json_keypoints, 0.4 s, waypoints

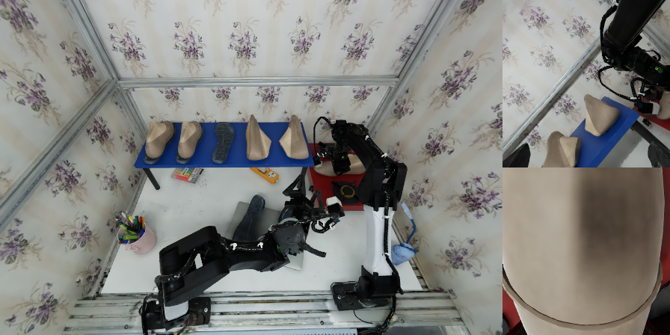R 494 -365 83, 12 -22 -97, 99 -3 13, 76. L 259 -127 285, 87 -44 22, -15 -66 -73, 94. Camera -74 83 789, 64 -6 -76, -8 -100 1
{"right": {"points": [479.5, -339.0, 199.3, 446.6, -363.4, 76.7, 541.9, -366.5, 89.5]}, "left": {"points": [154.8, -74.0, 259.5, 250.9, -164.5, 243.4, 268.1, -88.8, 327.5]}}

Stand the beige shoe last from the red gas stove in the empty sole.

{"right": {"points": [480.1, -342.2, 195.6, 466.2, -366.7, 75.7, 520.7, -369.0, 82.5]}, "left": {"points": [150.9, -74.9, 248.2, 247.4, -164.5, 229.5, 264.9, -90.3, 314.9]}}
